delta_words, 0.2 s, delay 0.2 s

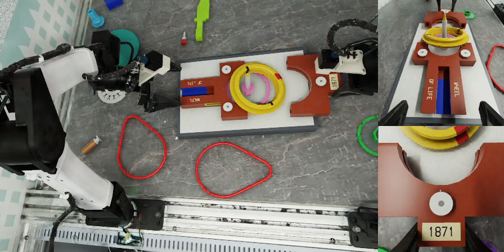R 221 659 309, -52 86 3, 4 -1 100, 50. L -158 619 320, 88 48 1, 0 2 -100, 88. Camera 712, -19 93 32, 98 20 0

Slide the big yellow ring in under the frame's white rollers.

R right 32 up 3 away 5 ccw 2 close 40 L right 38 up 9 near 20 tipnear 11 cw 3 tipleft 18 close 22
